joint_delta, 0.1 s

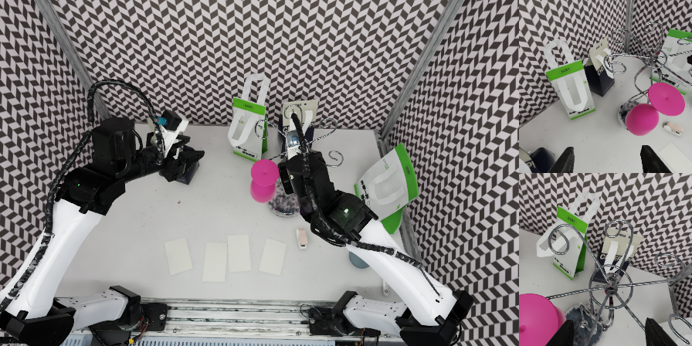R joints 45 68 80 -39 38 0, 310 -141 383, 92 6 -38, 18 -94 29, 52. L joints -23 70 86 -40 22 12, 310 113 408, 64 -67 -37, -73 -68 -4, 54. Camera -130 -38 970, 55 -1 -83, 2 -100 3

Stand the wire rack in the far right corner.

R505507504510517511501 L525501498481525520501
